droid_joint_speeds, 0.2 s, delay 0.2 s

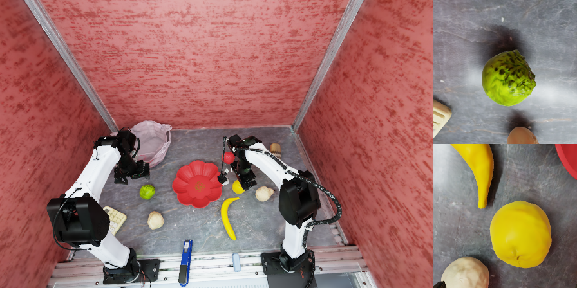R joints 25 110 94 -76 0 -83, 314 -155 116, -5 -3 -100, 95 31 -6, 85. L joints 0 101 91 -81 0 -12, 318 306 160, -2 0 -100, 21 -98 0, 89. Camera -62 -17 865, 62 -3 -78, -5 -100 0

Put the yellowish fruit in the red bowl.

[0.01, 0.08, -0.25, 0.34, 0.01, 0.01, 0.11, 0.00, 0.00, 0.00, 0.00, 0.00, 0.00, 0.07]
